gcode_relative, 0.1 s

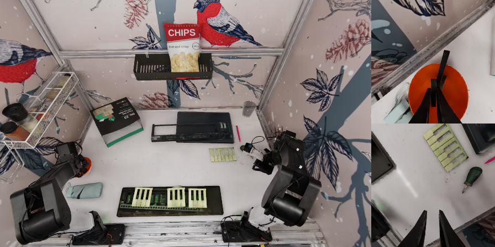R 249 -385 112, 19 28 -94, 82 -57 0, 20. L 281 481 73, 39 46 -80, 77 -64 0, 9. Camera -131 -52 874, 65 -1 -76, -2 -100 0

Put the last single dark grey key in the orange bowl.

T1 G91 G1 X0.0 Y0.0 Z0.0 A0.0 B0.0 C0.0 S19.7
T2 G91 G1 X-0.1 Y0.6 Z-2.6 A0.0 B0.0 C0.0 S3.3
